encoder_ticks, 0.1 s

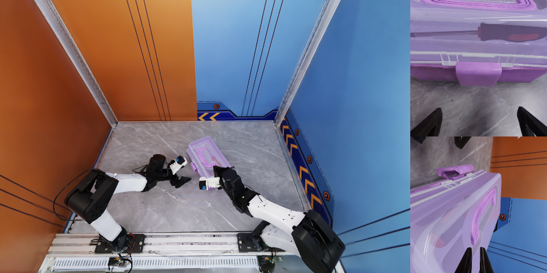R joints 39 64 22 18 14 -79, 292 -118 143, 84 37 -38, 38 9 92, 10. L joints -29 97 38 22 30 17, 313 39 65, 36 -77 -53, -89 -46 6, 88. Camera -131 -65 883, 65 0 -76, -1 -100 0
2497,2779,2303,2253,2208,1144,10,1722,3154,2478,2300,2393,2238,88

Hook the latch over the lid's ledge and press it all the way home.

2494,2792,2293,2242,2172,1148,10,1728,3151,2476,2343,2405,2250,88
